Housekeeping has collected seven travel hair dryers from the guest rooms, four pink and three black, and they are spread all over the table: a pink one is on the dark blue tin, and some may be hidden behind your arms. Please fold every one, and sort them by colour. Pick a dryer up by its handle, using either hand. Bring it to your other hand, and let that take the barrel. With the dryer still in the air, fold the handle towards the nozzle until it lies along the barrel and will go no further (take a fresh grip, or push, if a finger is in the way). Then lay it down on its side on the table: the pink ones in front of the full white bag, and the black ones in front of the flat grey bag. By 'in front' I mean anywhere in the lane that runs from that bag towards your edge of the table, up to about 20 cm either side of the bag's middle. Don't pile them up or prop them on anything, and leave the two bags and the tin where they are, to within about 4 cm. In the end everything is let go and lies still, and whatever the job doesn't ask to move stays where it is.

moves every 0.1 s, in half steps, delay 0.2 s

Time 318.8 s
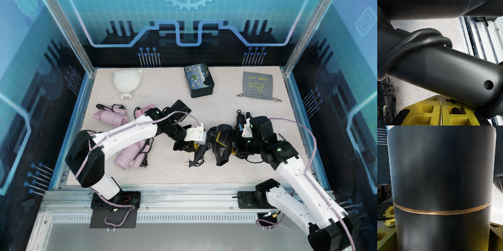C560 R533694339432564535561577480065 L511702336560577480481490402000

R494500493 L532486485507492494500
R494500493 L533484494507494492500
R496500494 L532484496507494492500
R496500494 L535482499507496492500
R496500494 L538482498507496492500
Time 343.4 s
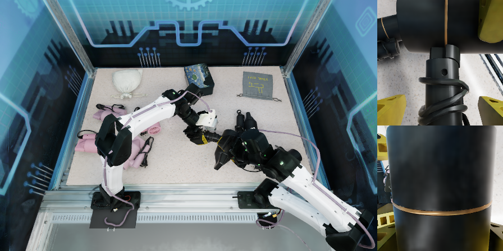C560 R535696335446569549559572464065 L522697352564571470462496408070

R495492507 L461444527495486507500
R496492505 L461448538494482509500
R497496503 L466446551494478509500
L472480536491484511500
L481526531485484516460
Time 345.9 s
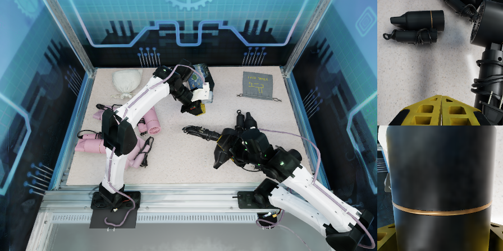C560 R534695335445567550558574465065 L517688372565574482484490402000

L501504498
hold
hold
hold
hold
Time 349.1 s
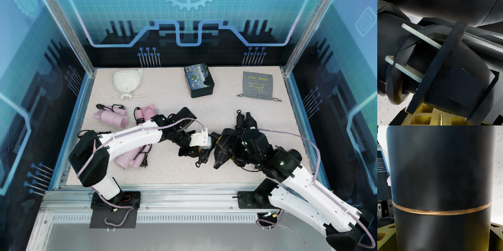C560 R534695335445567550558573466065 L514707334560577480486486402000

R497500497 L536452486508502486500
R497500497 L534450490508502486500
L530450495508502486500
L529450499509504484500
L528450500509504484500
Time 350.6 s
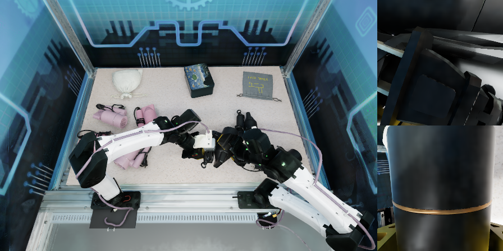C560 R534693336444565552556576466065 L516704332560578482486488402000

R500512496 L516478498503504488500
R500512496 L515478500503502488500
R500512496 L515478500503502488500
R501512496 L515480500503502488500
R501512496 L514482502502502490500
R501512496 L514484502502502490500
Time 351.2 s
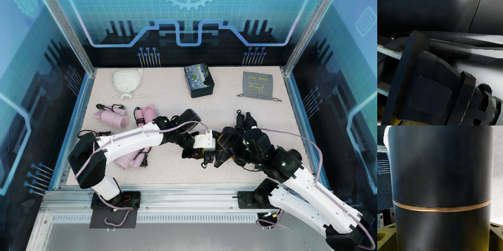C560 R534693336444564552556576467065 L517703331561577483486489402000

R501512496 L514486502502502490500
R501512496 L514486502501502492500
R501512496 L514486503501502492500
R500512494 L512488503501502492500
R500512494 L512488503501502492500
R500512494 L512488503501502492500
R500512494 L512488503501502492500
R500512494 L512488503501502492500
R500512494 L511488504501500492500
R500512494 L511490504501500492500
R500512494 L511490504501500492500
R500512494 L511490504501500492500
R500512494 L511490504500500494500
R500512494 L511490504500500494500
R500512494 L511490504500500494500
R500512494 L511490504500500494500
R500512494 L511492504500500494500
R500512494 L511492504500500494500
R500512494 L511492504500500494500
R500512494 L516490502500500494500
R500512494 L522490500500500494500
R500512494 L526488500500500494500
R500512494 L526490500500500494500
R500512496 L523490501500500494500
R500512496 L523490503501500492500
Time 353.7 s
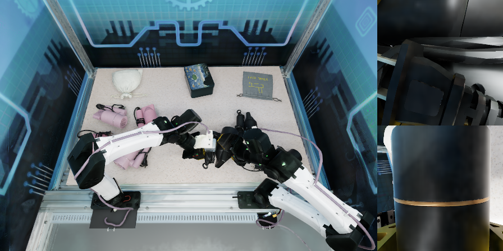C560 R534693336444565552556576466065 L517702330562577482485490402000

R500512496 L523490503501500492500
R500510496 L522492504501500492500
R500510496 L522492504501500492500
R500510496 L522492504501500492500
R500510496 L522492504501500492500
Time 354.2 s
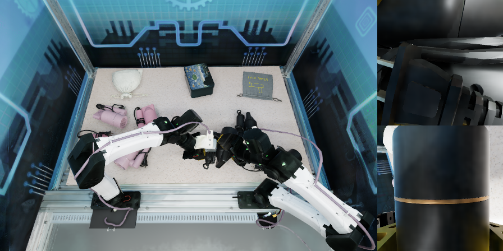C560 R534693336445565552556575466065 L518702330562577482485489402000

R500510496 L521492506503502493500
R500510496 L521492506503502493500
R500510496 L521492506503502493500
R500510496 L521492506503502493500
R500510496 L521492506503502493500
R500510496 L496486520503502493500
R500510496 L471482534503502493500
R500510496 L447478546503502493500
R500512494 L429478549504502495500
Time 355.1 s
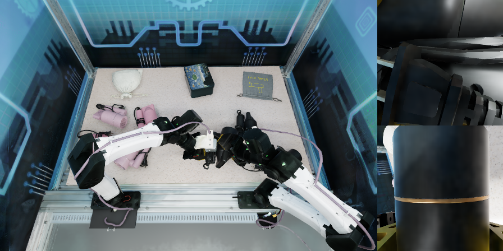C560 R534693336445565553556576466065 L518701330562576481485488402000

R499512493 L432500535
R500510494 L426496535496502516540
R502508494 L416492544489502528540
R503506497 L415516535484498535530
R505508498 L425564511479498541506
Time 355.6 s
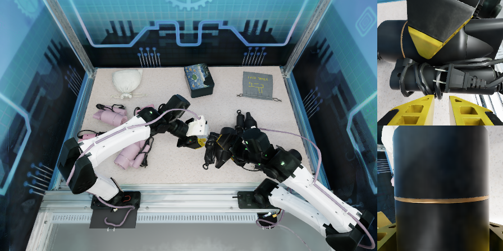C560 R534693336444565551557575466065 L514680341577563487482503402038

R505508498 L432620481469498550500
R505508498 L437626479467496549500
R503506499 L443622486468496547500
L445620487471496546500
L448610485472496543500
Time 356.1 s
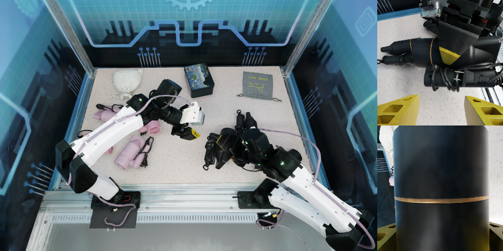C560 R534695335445566550558574466065 L511674344577563489481506402044

L450584484477494536500
L458548487483494526500
L471526486489496517500
L480516485490498513500
L486512488492498510500
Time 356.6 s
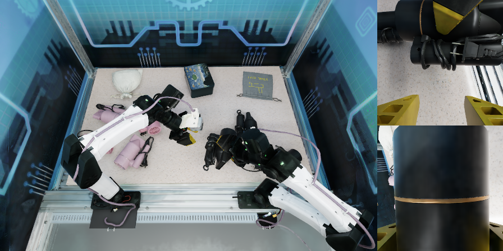C560 R534695335445567550558574466065 L507686344567572484482494402044

L491506490493498506500
L498502495
hold
hold
hold
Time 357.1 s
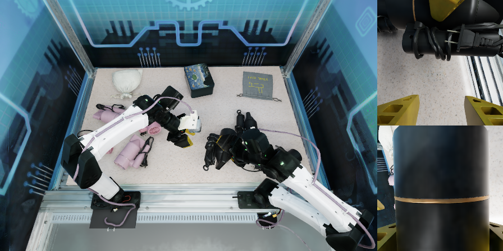C560 R534695335445567550558574466065 L504688342564574482483490402044

hold
R513500527496516499490 L486498507499500497540
R525502555495532496490 L472496515501500498540
R539500576493546495490 L474496511499500497529
R549490588497554497490 L485494500499504497510
R553472588502556501490 L497492490500506496505
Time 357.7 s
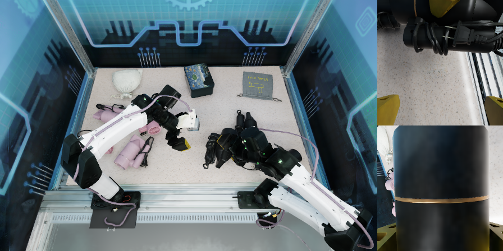C560 R537699339453572550557569456065 L501688345564575484487490401087

R557456590507558503490 L500492489500506496500
R561452585509558504490 L501490492500506494500
R566458578508558501490 L501490492500506494500
R573464570507558499490 L501490492500506496500
R578466568507560499490 L500492494
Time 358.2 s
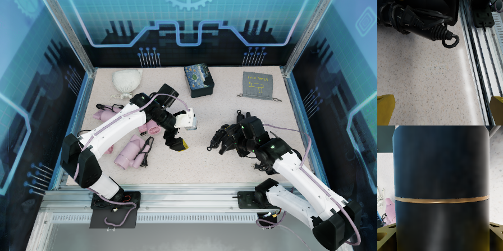C560 R548701351475578557542562433065 L501688344564575482485490402092

R585466568508560497490 L501492498
R588468570506560496490 L500494500
R566466555508544497490 L501494503
R566466557510542496490 L501494503
R571466559510544496490 L501494503
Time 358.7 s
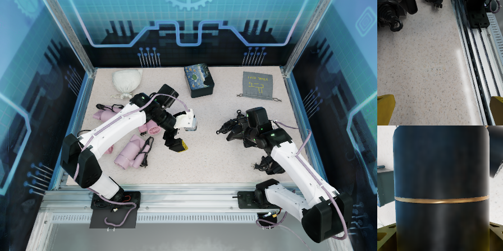C560 R562702361497581558519558421065 L501688343564574480483489402092

R567468559510540496490 L501494503
R575468565514542493490 L501494503
R577468565514542493490 L501494503
R579468566514542493490 L501494503
R585470568514542491490 L501494503
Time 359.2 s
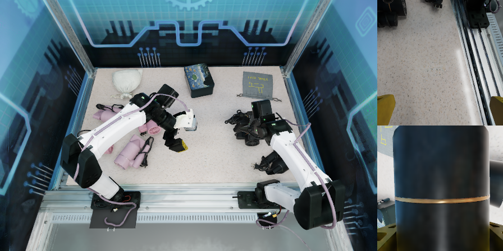C560 R572703368511582556503556417065 L501688343564574480483489402092

R589474568515542489490 L501494503
R593478568513542488490 L501496503
R598484563513542488490
R600486557513542488490
R603490554513542488490
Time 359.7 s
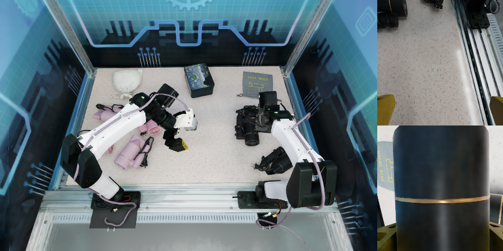C560 R586706377525582551487555418065 L501688344564574481483489402092

R580482543513534488490
R579488538512534487490
R584496534512536487490
R596508534510540487490
R585500525510534487490
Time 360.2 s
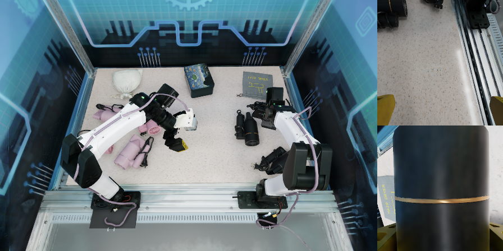C560 R598711383536581546473556421065 L501688344564574481483489402092

R582504520510534485490
R583508518510536485490
R584514516510536485490
R568534508505528487490
R549542507507520488490
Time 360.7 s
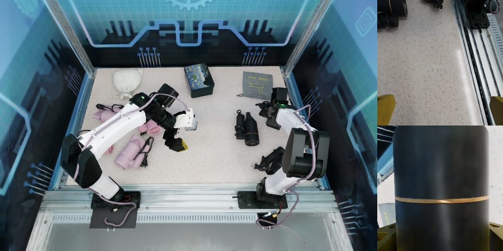C560 R610719385545580539462557427065 L501688344564574481483489402092

R533544505507514488490
R527548498503512488490
R527536496502512490490
R529522499504512489490
R529506499504512489525
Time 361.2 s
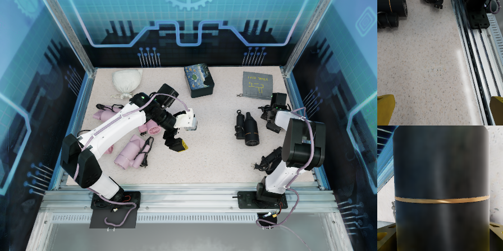C560 R612729386547580538459558429065 L501688344564574481483489402092

R526502495502510490525
R523504492499510491522
R520510482494510493500
R519512480492510493500
R520514478490510494500
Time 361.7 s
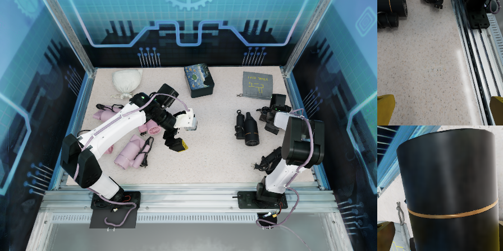C560 R613728388549576542460563433090 L501688344564574481483489402092

R516514481491508494500
R497490471493506497500
R478464463494504498500
R463446457494500500500
R464454460493498501500
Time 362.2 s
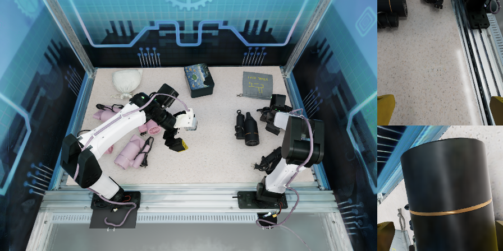C560 R615728386554575539459563435090 L501688344564574481483489402092

R467458465492498503500
R471468465488498504500
R471468465488498504500
R474460472490498503500
R478458478492498503500
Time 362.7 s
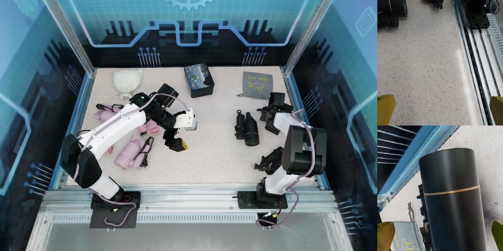C560 R611720382554574539459564435090 L501688344564574481483489402092

R480462481492496503500
R480468481492496503500
R480472481492496503500
R479470483493496501500
R479468483495496502500
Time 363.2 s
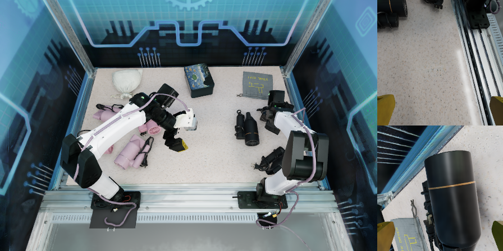C560 R610715381555575538458563435090 L501688344564574481483489402092

R483470484495496502500
R484476485495496502500
R487482488495496502500
R487484488495496502500
R487484490495496502500
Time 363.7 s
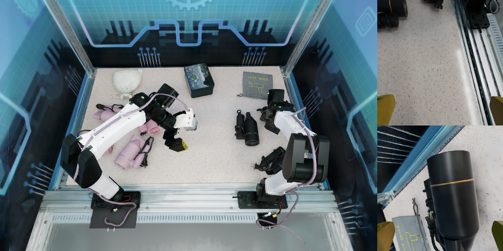C560 R609713380555575537458563435090 L501688344564574481483489402092

R487484488495496502500
R489486491495496502500
R491492490
R495502491
R496506494
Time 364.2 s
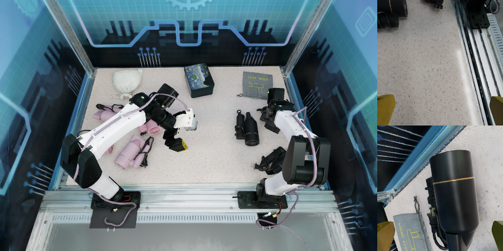C560 R608710380554575538459563434090 L501688344564574481483489402092

R496504499
R497502501
R497502503
R497502503
R497500503
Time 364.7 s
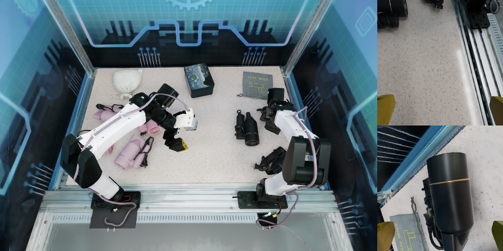C560 R607711379554576536459561432090 L501688344564574481483490402092

R497500503
R499500504
hold
hold
hold
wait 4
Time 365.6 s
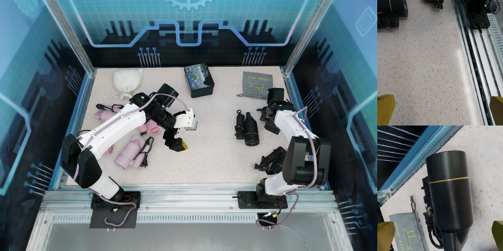C560 R607711379553576536459561432090 L501688344564574481483490402092

hold
hold
hold
hold
hold
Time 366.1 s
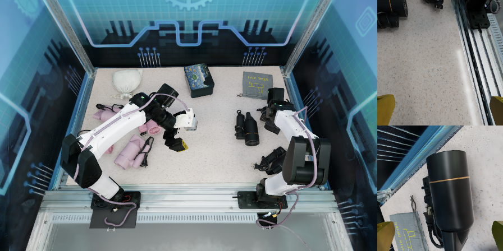C560 R607711379553576536459561432090 L501688344564574481483490402092

done
